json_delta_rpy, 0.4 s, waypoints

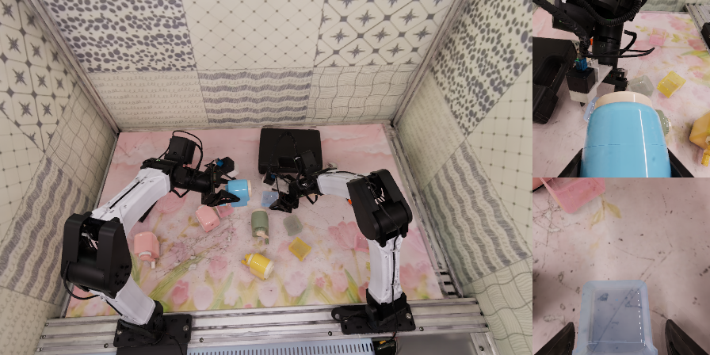R 388 -47 26, 13 68 -72, 98 -20 -1, 72. L 330 76 186, 3 -84 -54, -100 -5 1, 57. Camera -100 9 906, 55 -3 -84, -5 -100 0

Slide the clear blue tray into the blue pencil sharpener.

{"right": {"position": {"x": -4.1, "y": -1.3, "z": -5.7}, "rotation": {"roll": 0.0, "pitch": 0.5, "yaw": -0.1}, "grip": 0.37}, "left": {"position": {"x": 0.1, "y": 0.0, "z": 0.0}, "grip": 0.41}}
